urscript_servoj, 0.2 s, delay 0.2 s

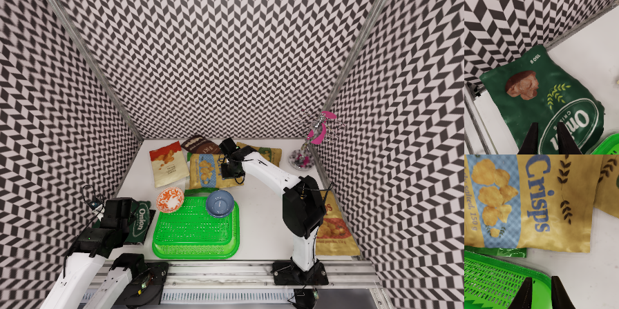R joints 36 112 95 -51 -1 26, 376 -35 132, 29 23 -93, 20 -96 -17, 18. L joints -3 34 31 -54 -38 -44, 168 401 147, 45 59 -67, 80 -60 0, 19. Camera -45 -55 793, 64 1 -77, 0 -100 -1
servoj([0.6221, 1.9541, 1.6621, -0.8892, -0.0160, 0.4470]) # right
rq_move(205) # right
servoj([-0.0536, 0.6006, 0.5422, -0.9421, -0.6651, -0.7688]) # left
rq_move(202) # left

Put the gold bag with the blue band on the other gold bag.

servoj([0.7888, 2.2083, 1.7995, -0.6070, 0.2656, 0.5620]) # right
rq_move(203) # right
servoj([-0.0503, 0.5969, 0.5422, -0.9428, -0.6611, -0.7671]) # left
rq_move(195) # left
